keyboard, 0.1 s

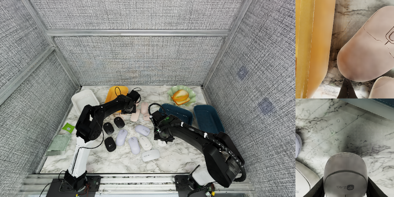R 95 740 290, 1 99 13, 100 0 -10, 60. L -146 782 519, -14 92 37, 99 12 8, 0. Camera 797, 0 77 64, 100 0 0

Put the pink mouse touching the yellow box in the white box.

R> d5 r7 w17 q6 l1 x25 L> d1 r5 s2
